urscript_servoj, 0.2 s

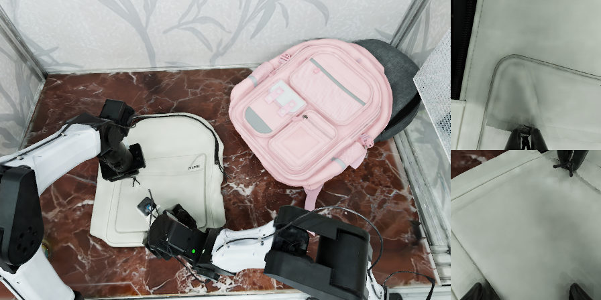R joints 70 118 58 20 16 14, 212 145 29, 51 59 -63, 75 -67 -2, 72. L joints -13 109 72 -46 0 -30, 351 222 39, 9 -3 -100, 29 -96 5, 9. Camera -7 -26 789, 48 0 -87, -4 -100 -2
servoj([1.2230, 2.0628, 1.0185, 0.3414, 0.2740, 0.2455]) # right
rq_move(56) # right
servoj([-0.2258, 1.9086, 1.2538, -0.8089, 0.0052, -0.5292]) # left
rq_move(231) # left

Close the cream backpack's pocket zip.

servoj([1.2210, 2.0642, 1.0150, 0.3191, 0.2733, 0.2436]) # right
rq_move(57) # right
servoj([-0.2277, 1.8941, 1.2415, -0.8114, -0.0512, -0.5067]) # left
rq_move(243) # left
